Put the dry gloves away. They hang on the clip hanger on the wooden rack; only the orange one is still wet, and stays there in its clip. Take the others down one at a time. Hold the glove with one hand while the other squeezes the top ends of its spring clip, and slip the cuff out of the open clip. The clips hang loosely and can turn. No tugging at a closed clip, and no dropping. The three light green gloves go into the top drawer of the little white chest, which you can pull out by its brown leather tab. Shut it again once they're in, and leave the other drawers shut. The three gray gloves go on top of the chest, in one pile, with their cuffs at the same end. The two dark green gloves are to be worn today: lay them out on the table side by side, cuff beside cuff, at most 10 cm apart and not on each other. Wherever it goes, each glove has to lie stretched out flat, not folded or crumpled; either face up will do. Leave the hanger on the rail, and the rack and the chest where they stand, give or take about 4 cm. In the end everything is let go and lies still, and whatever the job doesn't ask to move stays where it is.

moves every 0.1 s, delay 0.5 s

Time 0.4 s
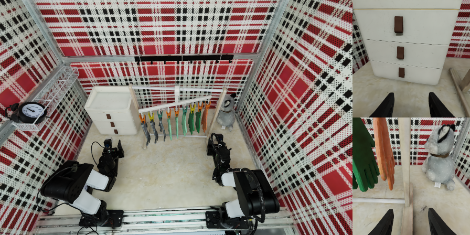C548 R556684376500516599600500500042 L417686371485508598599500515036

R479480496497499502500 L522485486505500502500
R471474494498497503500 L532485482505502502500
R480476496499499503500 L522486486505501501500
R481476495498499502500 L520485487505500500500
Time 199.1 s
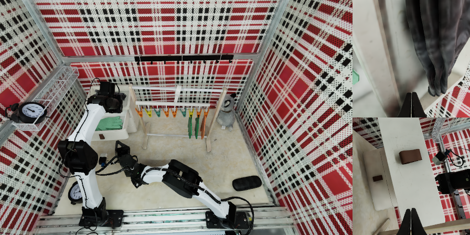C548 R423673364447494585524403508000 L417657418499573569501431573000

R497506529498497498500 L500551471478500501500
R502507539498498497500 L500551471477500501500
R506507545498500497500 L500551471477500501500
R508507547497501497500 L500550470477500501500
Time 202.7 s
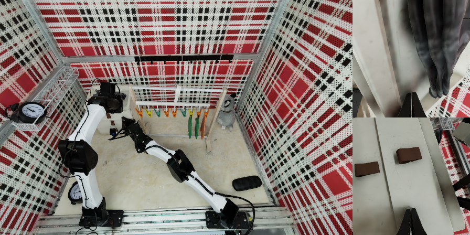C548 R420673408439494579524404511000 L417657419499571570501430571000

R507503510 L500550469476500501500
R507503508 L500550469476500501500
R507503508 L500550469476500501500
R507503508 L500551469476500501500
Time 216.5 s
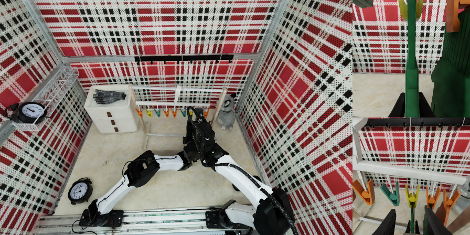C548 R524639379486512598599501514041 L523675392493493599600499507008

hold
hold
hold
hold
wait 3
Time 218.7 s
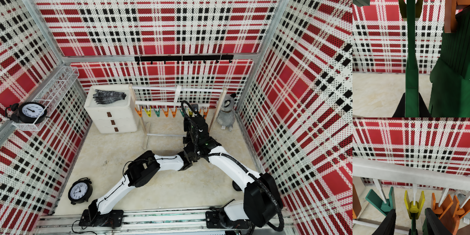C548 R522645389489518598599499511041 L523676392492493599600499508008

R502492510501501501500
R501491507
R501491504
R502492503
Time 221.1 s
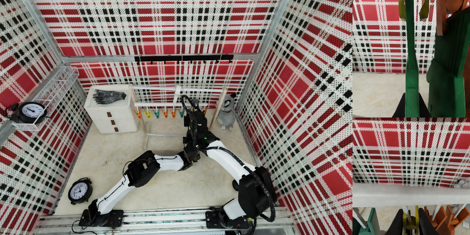C548 R523643394492518598600499508020 L523676392492493599600499508008

R499498500
R499498500
R499498500
R499498500
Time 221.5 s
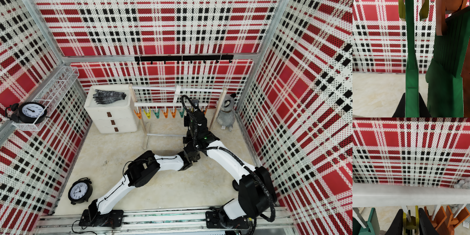C548 R523643394492518598600499508020 L523676392492493599600499508008

R499498500
R500498500
R500498500
R500498500
R500498500
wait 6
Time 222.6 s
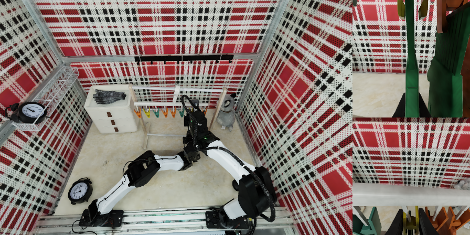C548 R523643394492517598600500509019 L523676392492493599600499508008

hold
hold
hold
L500507500499500502493
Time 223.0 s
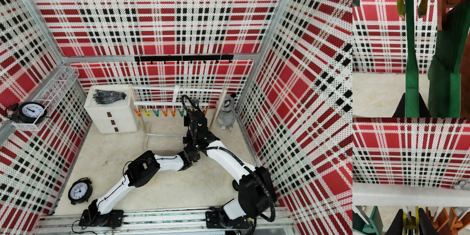C548 R523643394491517598600500509019 L523676392492493599600499508008

L500514500499500503493
L501519494497501505493
L502525487496503507493
L502523476495504509493
L503517466495506509493
L505503458495508509493
L504487454496509509493
L503479454496509509493
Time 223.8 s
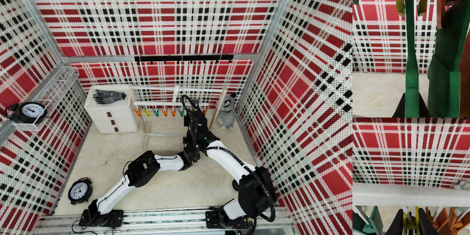C548 R523643394491517598600500509019 L523678392492494599600501508008

L501482455495508512493
L499490467496506511493
R500501499500501499523 L493498472493505506493
R500501499500501499523 L486501475491505500493
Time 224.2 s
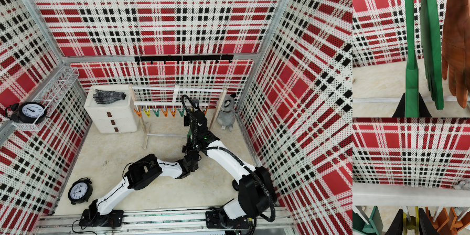C548 R523643394491517598600500509019 L524689380501501600599517499008

R501501500500501499516 L480499475488505492493
R502504500 L477492476486504484493
R502505500 L478490476485504479493
R502505499 L478493475484503477493
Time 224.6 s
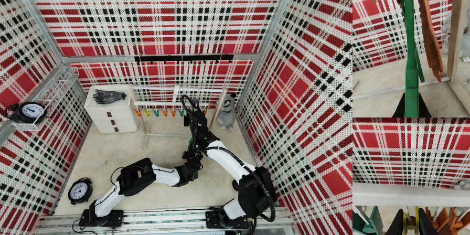C548 R522642394491517598600500509025 L527685367510506599596526488008

R503505490499500499500 L477498477483502477493
R503505480499499499500 L476501478482501478493
R503506470499497500500 L476501479482500478493
R503508466499496500500 L476500479482499478493
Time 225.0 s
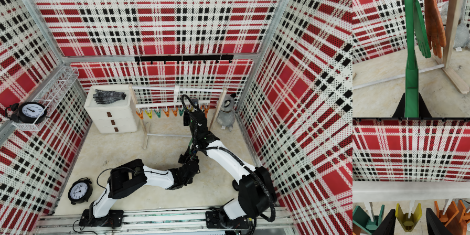C548 R522641394491516598600500509041 L521685361517517597597515480008

R504509468499497499500 L476499480482498478493
R503511471498497499500 L476500481482498479493
R511511480498499499500 L475500481481497479493
R520511488497501499500 L475501482481496480493
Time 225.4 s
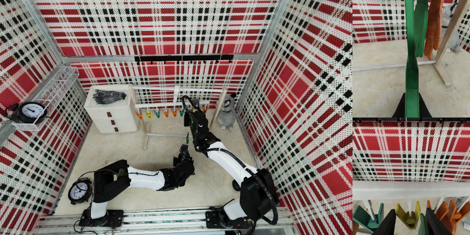C548 R523640390490514599600501510041 L515684355525528593597490477008

R525517501495503498500 L475502483481495480493
R526523510493503498500 L474503484481494481493
R515527510493501497500 L473504484480493481493
R504526506493499497500 L473504486480492482493
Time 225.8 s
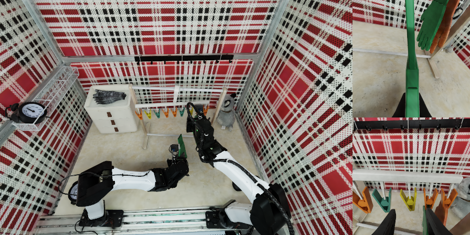C548 R525637381488510599599502512041 L510683350532538587592466481008

R496525503493497497500 L473504488480491482493
R496524502493497497500 L473506488480490483493
R496524502493497497500 L473508488480490484493
R496524502493498498500 L474508488480489484493
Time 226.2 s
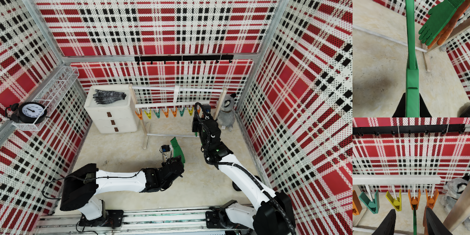C548 R534635382494509599600503506041 L506682344539546580583445492008

R497522501494498498500 L474509488479488484493
R498516500496499498500 L475509489479488484493
R500507500 L476510489479488485493
L477511489479487486493
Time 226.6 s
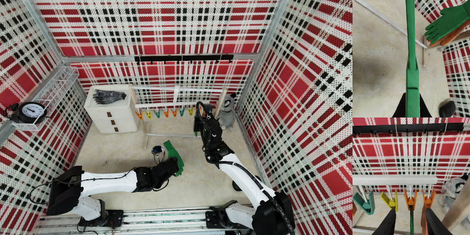C548 R534636382493510599600503507041 L501681341543553573571430509008

L480514491480487488493
L481517492481487490493
L484530496485489498493
L487539499488492505493
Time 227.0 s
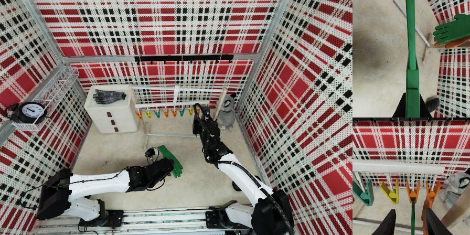C548 R533642382491516598600501509041 L496682338546559566556423530008

L490534501492495507493
L490537502493496510493
L491530503495496509493
L492526504497496508493
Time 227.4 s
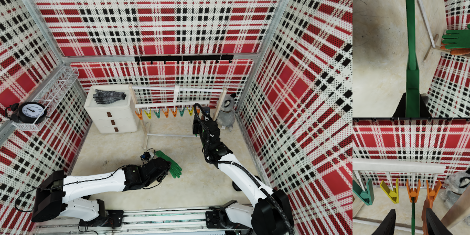C548 R533642382491516598600501509041 L493684336547565560543424549008

L493522504498496507493
L494516505498497506493
L494512506499497505493
L494510506499497504493
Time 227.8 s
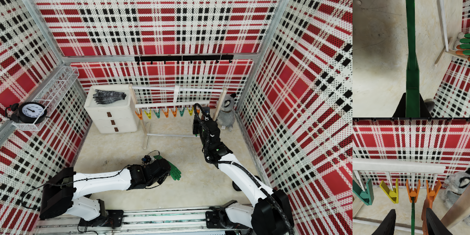C548 R533642382491516598600501509041 L493694335541572555547431555008

L494507505500497504493
L494508504500497504493
L495508504500497504493
L494510504500497505493
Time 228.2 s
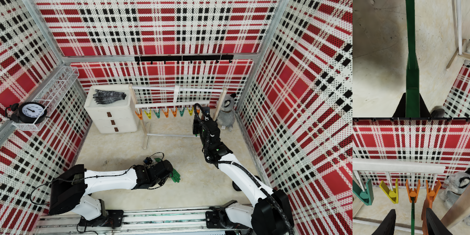C548 R533642382491515598600501509041 L493701336536577553550436558008

L493509504500497504493
L493506504500497503493
L493503504501497503493
L493502504501497503493
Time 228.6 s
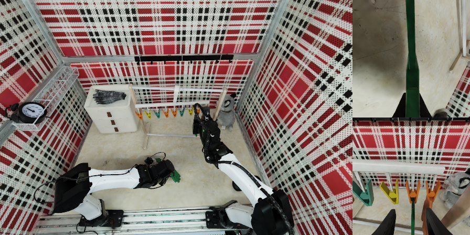C548 R533642382491515598600501509041 L493703336535578552552438559008

L493502504501497502493
L493502504501497502493
L492502504501497502493
L493502503501497503493
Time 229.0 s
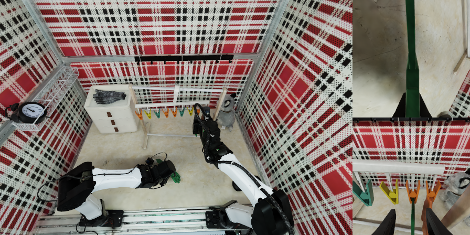C548 R533642382491515598600501509041 L493705336533579552553439559008

L493502503501498503493
L494502502
L496501501
L498501501
L499501500
hold
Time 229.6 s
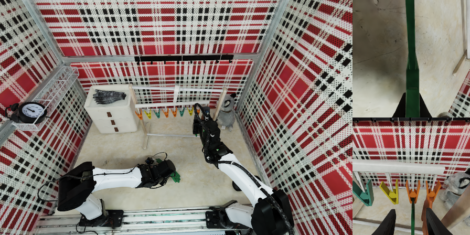C548 R533642382491515598600501509041 L493705337532579552552439560008

hold
L502498502500500500525
L504496504500500500525
L504495504500500499518
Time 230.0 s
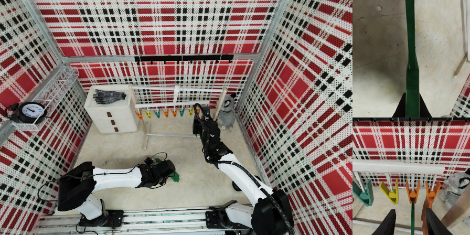C548 R533642382491515598600501509041 L492705337530579553553440560008

L504496503
L502498501
L502498500
L502498500
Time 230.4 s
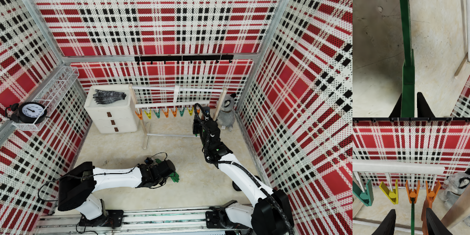C548 R533642382491515598600501509041 L492705337530579553553440560031

L502498500
L502498500
L502498500
L502498500
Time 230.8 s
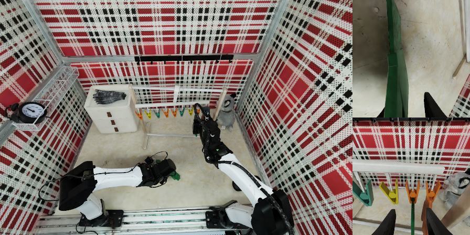C548 R533642382491515598600501509041 L492704338530579554552439560031

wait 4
L496491494501501498500
L492481488502502495500
L487470482504503491500
L483464477505504489500
L482463474506505487500
L482464472506506487500
L483468474507507488500
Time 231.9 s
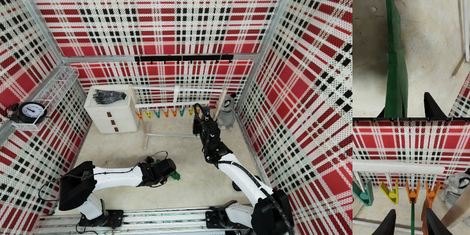C548 R533642382491515598600501509041 L492703338531578554551438560031

L486469476508508489500
L495482486511509498500
L503493495514509507500
L509502504517509514500
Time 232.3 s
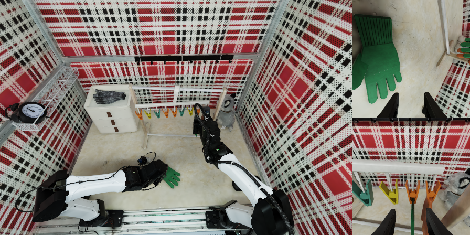C548 R533642382491515598600501509041 L487689332544569558543427553031

L512502509519509516500
L515497512521509516500
L519491514522509514500
L522488515523508514500
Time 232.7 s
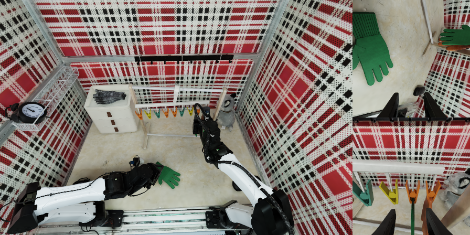C548 R533642382491515598600501509041 L484680327554560560542420542031

L522488517523508514500
L523489518523507514500
L523490518523507515500
L525490519523506515500
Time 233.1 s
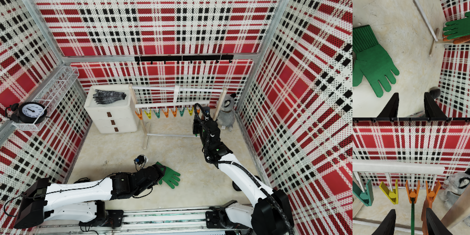C548 R533642382491515598600501509041 L488683329548561563561425525031

L525490519522506515500
L526490521522505515500
L526490521522504516500
L527491522523503516500
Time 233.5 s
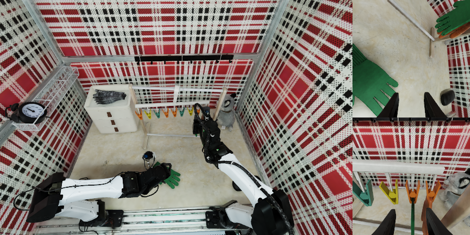C548 R533642382491515598600501509041 L494684334544556570575435505031

L527491523523503516500
L527491524523502516500
L528490525523501516500
L529488527523499515500
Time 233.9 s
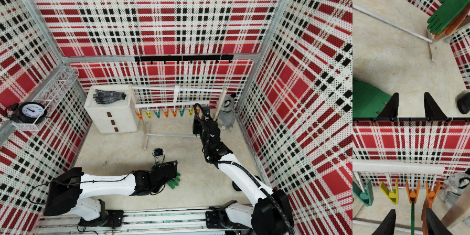C548 R533642382491515598600501509041 L501685340539551577586451489031

L529488528523498515500
L529487531523497515500
L528486533523495515500
L526484535523494513500
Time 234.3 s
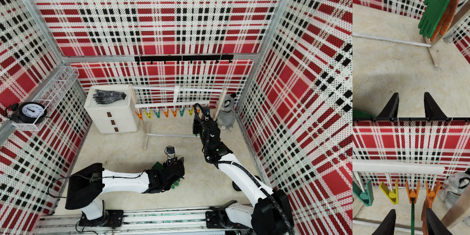C548 R533642382491515598600501509041 L510686347534543584593472477031

L522482533521493510500
L516482528518493508500
L512481523515494504500
L509482518512494502500
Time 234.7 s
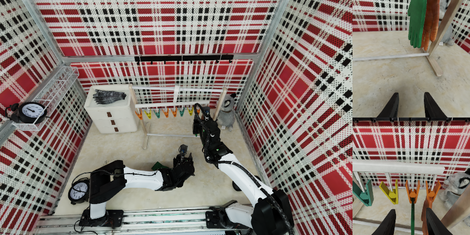C548 R533642382491515598600501509041 L521686356528530591596494472031

L507485515510495500500
L505489512508496499500
L503492510506496499500
L503494509505497499500
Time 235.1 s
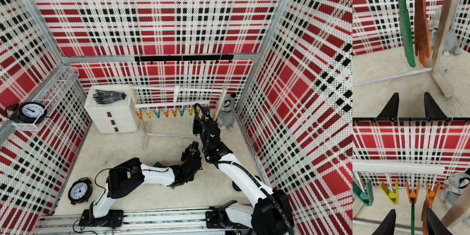C548 R533642382491515598600501509041 L529683365521517596597510477031

L503494508505497498500
L503496507505497498500
L503497507505497498500
L502499505504498498500
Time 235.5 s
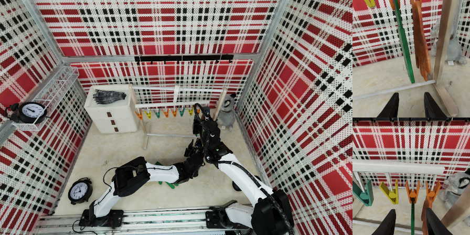C548 R533642382491515598600501509041 L531679370518509598597514481031

L501499503503499498500
L500499502502499497500
L500499501501499497500
L500500501501499497500
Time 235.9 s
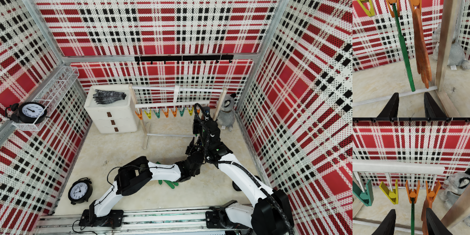C548 R533642382491515598600501509041 L533677372516506599597516483031

L500502500501499497500
L500502500
hold
hold
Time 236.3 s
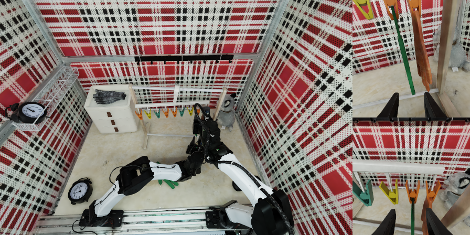C548 R533642382491515598600501509041 L533677373515504599597516484031

hold
hold
hold
hold
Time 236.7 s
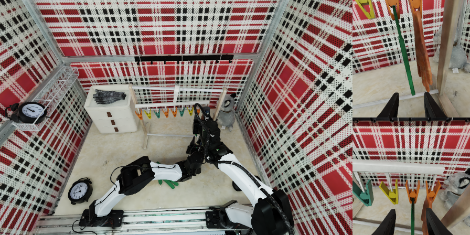C548 R533642382491515598600501509041 L533678373515503599598515485031

hold
L501499511501499498500
L502498522502497496500
L502499530502495495500
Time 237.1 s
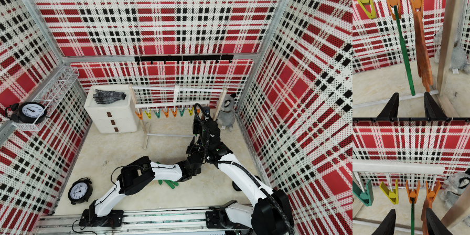C548 R533642382491515598600501509041 L533677373514503599598514485031

L500502533502495496500
L499504529502495497500
L499504524501496497500
L500504515
L499503513500498499500
L499503512500498499500
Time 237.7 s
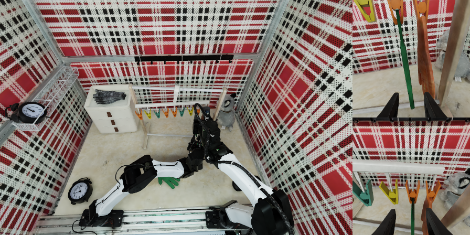C548 R533642382491515598600501509041 L534676381510499600599509490031

L499505512
L498508511500499501500
L498508510500499501500
L499507510
